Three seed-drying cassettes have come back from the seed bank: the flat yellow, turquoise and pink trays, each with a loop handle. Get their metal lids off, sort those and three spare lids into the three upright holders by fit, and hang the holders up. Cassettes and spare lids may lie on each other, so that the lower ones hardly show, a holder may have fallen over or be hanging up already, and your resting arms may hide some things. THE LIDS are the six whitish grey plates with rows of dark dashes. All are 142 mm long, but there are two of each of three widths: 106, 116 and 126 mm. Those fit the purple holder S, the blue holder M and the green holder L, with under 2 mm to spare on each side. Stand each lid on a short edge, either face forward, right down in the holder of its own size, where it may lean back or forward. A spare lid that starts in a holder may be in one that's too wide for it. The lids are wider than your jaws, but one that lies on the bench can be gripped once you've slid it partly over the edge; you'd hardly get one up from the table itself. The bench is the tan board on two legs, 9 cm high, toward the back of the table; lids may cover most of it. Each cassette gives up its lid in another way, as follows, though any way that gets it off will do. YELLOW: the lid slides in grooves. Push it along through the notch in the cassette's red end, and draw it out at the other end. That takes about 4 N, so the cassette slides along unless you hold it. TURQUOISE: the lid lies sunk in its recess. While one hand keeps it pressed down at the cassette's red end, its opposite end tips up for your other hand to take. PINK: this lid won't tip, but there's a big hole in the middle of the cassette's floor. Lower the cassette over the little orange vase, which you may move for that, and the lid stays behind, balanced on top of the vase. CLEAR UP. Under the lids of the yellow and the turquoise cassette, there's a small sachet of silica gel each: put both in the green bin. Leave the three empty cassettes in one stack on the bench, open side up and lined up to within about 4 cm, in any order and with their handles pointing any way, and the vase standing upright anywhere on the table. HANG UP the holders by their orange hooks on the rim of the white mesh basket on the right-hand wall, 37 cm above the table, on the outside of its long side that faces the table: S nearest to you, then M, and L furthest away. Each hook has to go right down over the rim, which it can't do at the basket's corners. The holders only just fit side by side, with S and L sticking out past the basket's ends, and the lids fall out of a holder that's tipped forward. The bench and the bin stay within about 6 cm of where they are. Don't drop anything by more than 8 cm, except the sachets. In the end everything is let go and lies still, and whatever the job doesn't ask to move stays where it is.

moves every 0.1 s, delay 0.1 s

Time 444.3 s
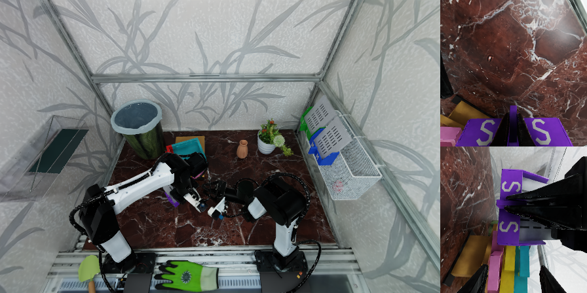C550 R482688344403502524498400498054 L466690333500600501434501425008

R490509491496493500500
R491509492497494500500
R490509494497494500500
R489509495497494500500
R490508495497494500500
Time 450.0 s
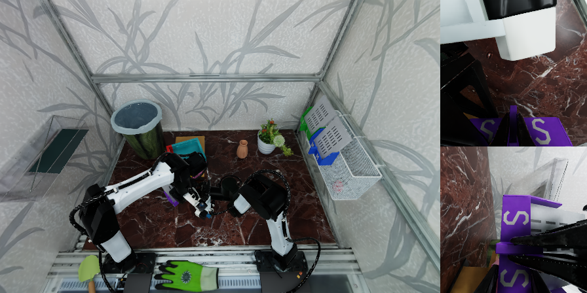C550 R465690343401501510499400500032 L465690334499600501435500424008

L502500498
L502500498
L502500498499500499515
L502500498499500499515
L502500498499500499512
R500488494504495504490 L498500502
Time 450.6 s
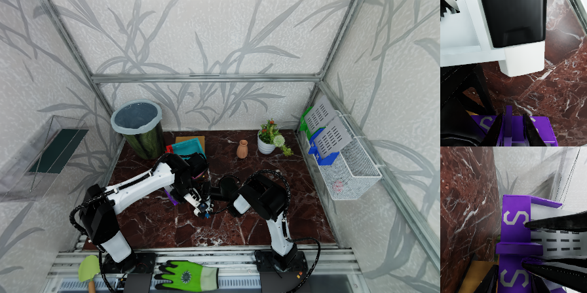C550 R465694345402507516494400505032 L467690333500600501435501424021

R500483491506493506490 L496500503
R500483491507493507490 L496500503
R499483491506493506490 L496494502
R499484492506494506490 L496488502
R500488495505496505490 L497476498500499501500
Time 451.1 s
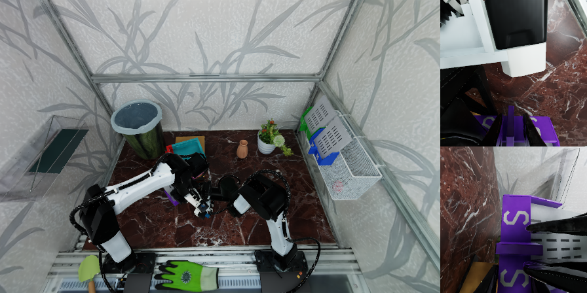C550 R465693344401506513495400504032 L467690333501600501435501424022

R500490498504498504490 L498468493
R500495500 L499465482
L500467471498498503500
R501502503 L500473467498498503500
R506502505498508498490 L499474466498500503500
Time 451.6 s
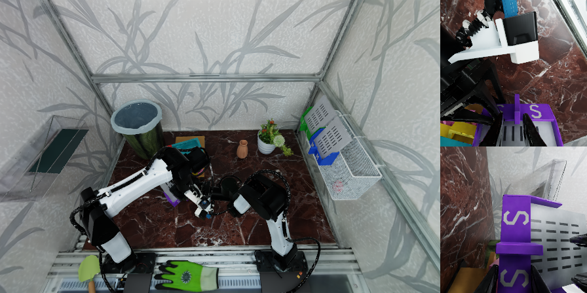C550 R465690342400500510500400499032 L470678330502600502435503424022

R512501507499514497490 L499473468499501502500
R524497504498520496490 L498481477
R534489501500524495490 L496489485
R539480505501527496490 L493497493499498503500
R540479510501528496490 L495499497499498502500
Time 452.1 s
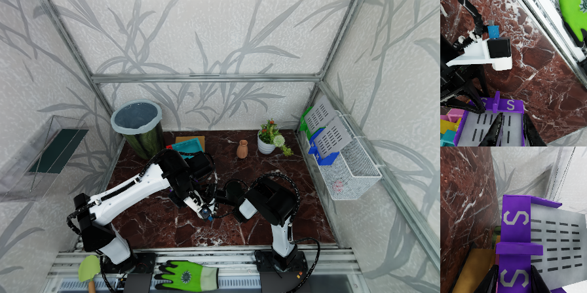C550 R473689343404505527496400502032 L471670321502600502433502426022

R540483515500528496490 L496499498
R541488517498528495490 L496499499
R531497514497521495490 L497499499
R532497513497522495490 L498499499
R537496514497523495490
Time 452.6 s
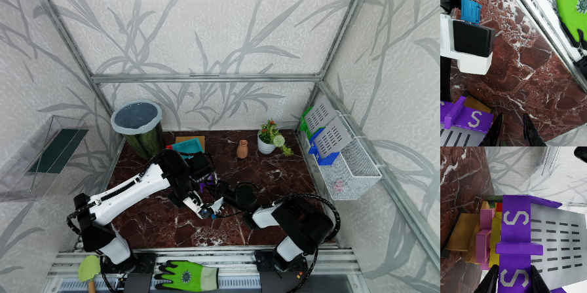C550 R486679346415504553496400501032 L470671321500600501434501425022

R533497510498520496490
R536491509499521497490
R539490507499523497490
R534495504498519496490
R537492503499520497490
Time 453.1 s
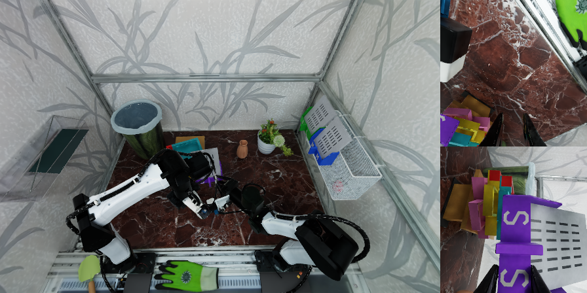C550 R497672349430504572496400501032 L470670320500600501435501424022

R540495503498522497490
R535499501497519496490
R538496500498520497490
R540497498498521497490
R535499497497518497490
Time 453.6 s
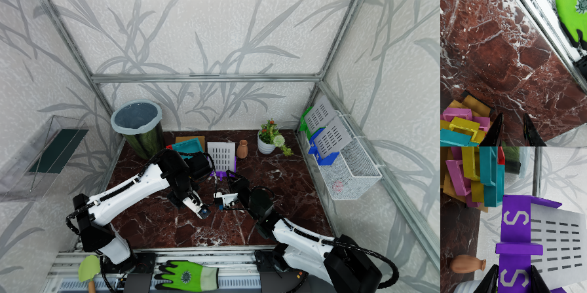C550 R510665350448502586497400501032 L470670320501600501435501424022

R538497497498519497490
R541499497497521497490
R535500497497518497490
R538496496498519497490
R541494496498521497490
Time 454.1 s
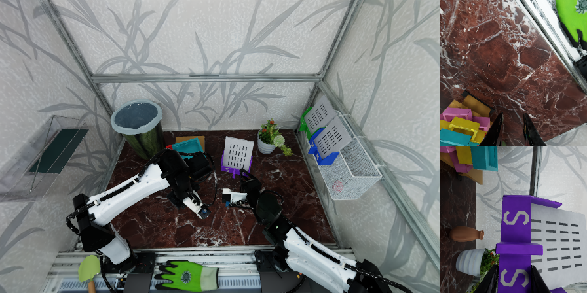C550 R524661349468501595497400501032 L470670320500600501435501424022

R536494496498518497490
R539488495500520498490
R542484494500521498490
R538482494501519499490
R541479492501520499490
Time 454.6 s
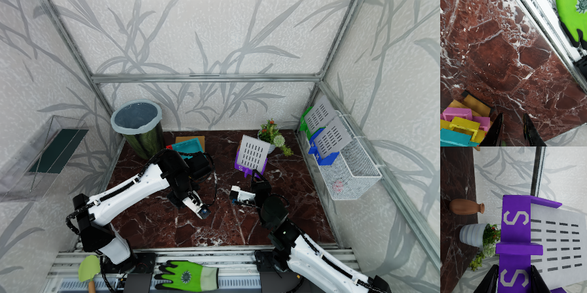C550 R536659347489502599497400502032 L470670320500600501435501424022

R544480490500521499490
R540484491500519498490
R542484488500520498490
R543484486499521497490
R538486487498519497490
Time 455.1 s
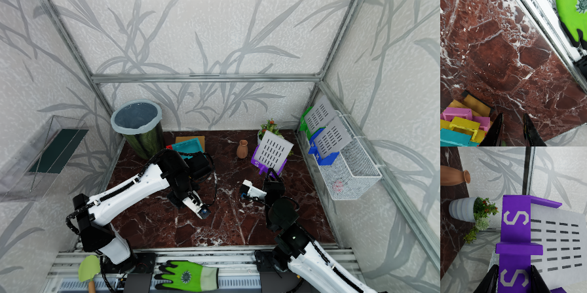C550 R550652344511499599499400499032 L470670320500600501435501424022

R541485485498520497490
R543486482498521497490
R538488483498519497490
R539487480498519498490
R540487478497520498490
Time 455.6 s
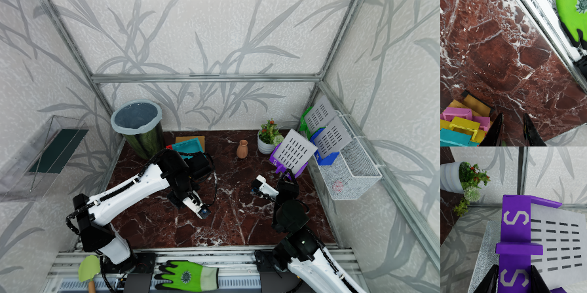C550 R563646339531497595500400497032 L470670320500600501435501424022

R536489479497518497490
R537488477497519498490
R538490476496520498490
R531493480496517498490
R531493481497517499490
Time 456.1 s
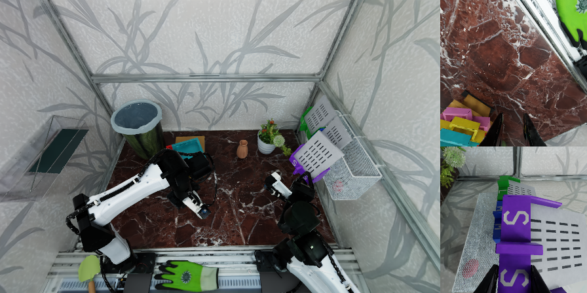C550 R577640332554497584502400495032 L470670320500600501435501424022

R529494483497517499490
R524496486496514499490
R521497492496514499490
R518500498495512499490
R518503502494512499490
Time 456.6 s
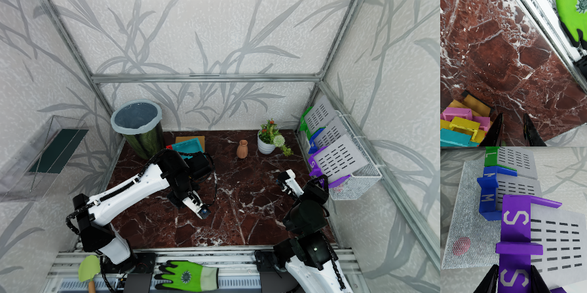C550 R587636327570497572502400494032 L470670320500600501435501424022

R512501502496507500490
R508499502498504500490
R506499501498503500490
R508500501498505500490
R508500502498505500490
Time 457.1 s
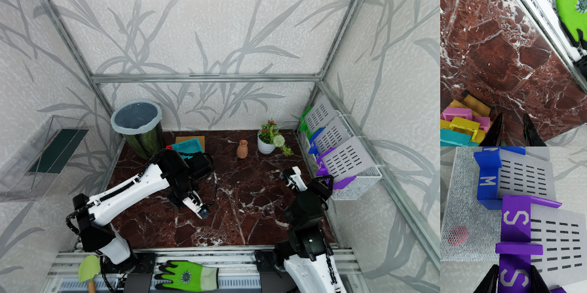C550 R593638327578500562501400498032 L470670320500600501435501424022

R508499502498505500490
R508499501499504500490
R505497500
R502496499
R500496499
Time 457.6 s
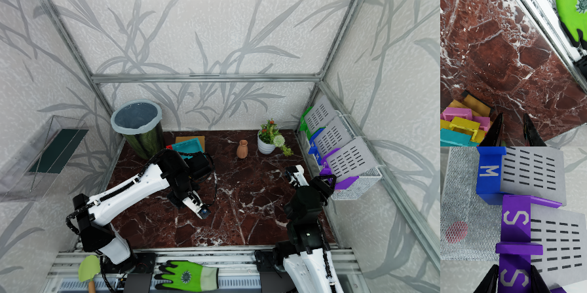C550 R596639328582501557500400501032 L470670320500600501435501424022

R500497499
R500497499
R500497499
R500497499
R500498499
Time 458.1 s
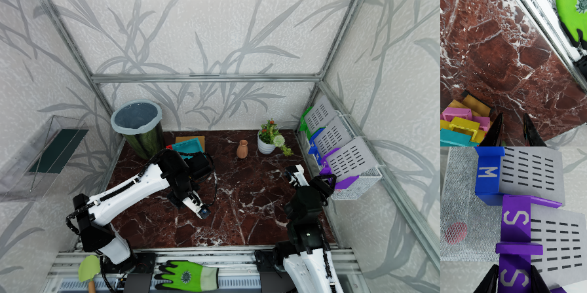C550 R596638328582500558501400500032 L470670320500600501435501424022

hold
hold
hold
hold
hold
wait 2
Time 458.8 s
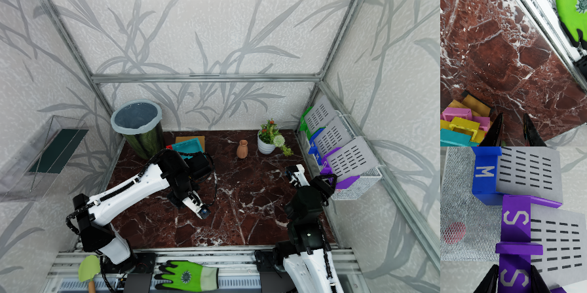C550 R596638328582500558501400500032 L470670320500600501435501424022

hold
hold
hold
R498500501500500501490
R496500503500499502490
R497500507500496501490
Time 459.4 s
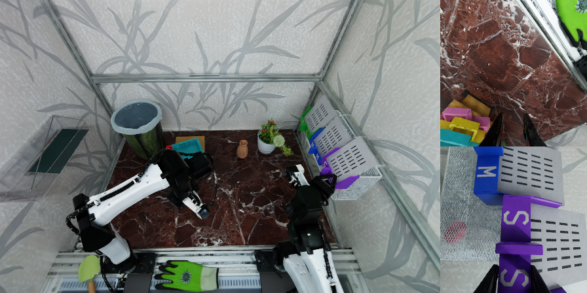C550 R595638328582501558501400500032 L470670320500600501435501424022

R500501510499494500490
R508502506499496500490
R513503502499499500490
R511507500500500499490
R506511499500500499490
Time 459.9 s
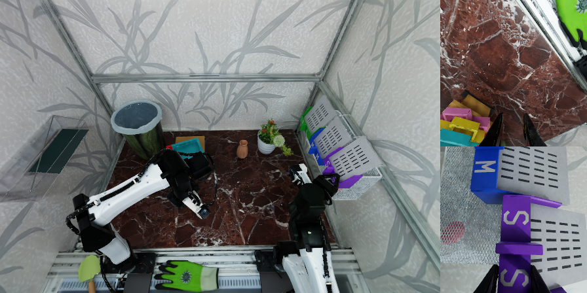C550 R598638329582502558502400501032 L470670320500600501435501424022

R502516499500501497490
R501521499499502497490
R501518499498502497490
R501514499499501496490
R500510498501501496490
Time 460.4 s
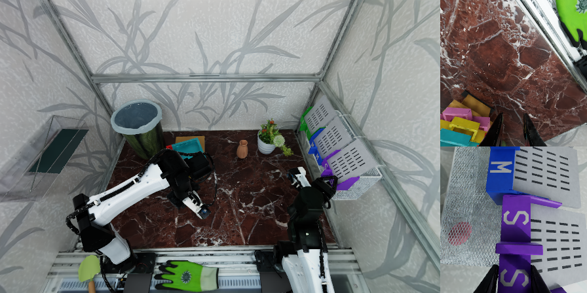C550 R599643329581502558500400503032 L470670320500600501435501424022

R499512499502501496490
R499509500502501496490
R498508500502500496490
R498507500503499497490
R497507500504499497490
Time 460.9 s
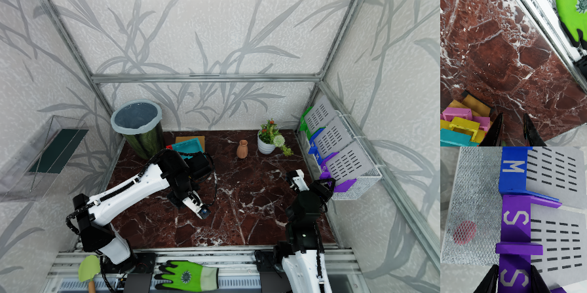C550 R599646328582499558496400504032 L470670320500600501435501424022

R498506501503499498490
R498504501502499498490
R499502501
R499502501
R499503501
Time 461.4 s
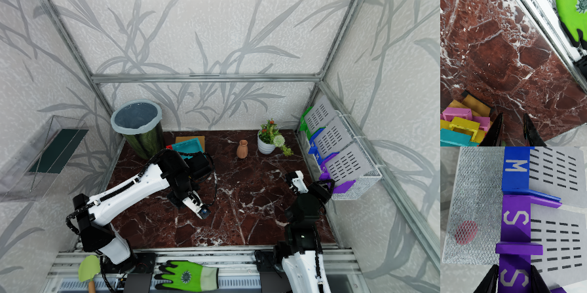C550 R599647328582498557495400503032 L470670320500600501435501424022

R499503501
R499503501
R499501501
hold
hold
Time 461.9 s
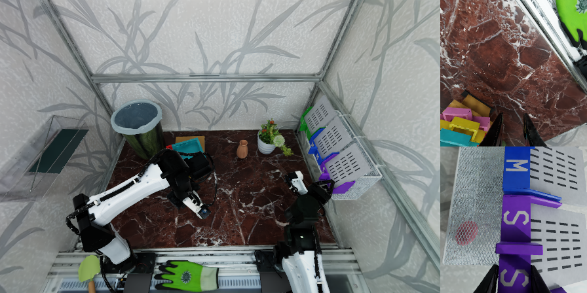C550 R599648328582496557495400501032 L470670320500600501435501424022

hold
R499500501
R498500501
R498500501500499500523
R499500502500499500523
R499501501500500500517
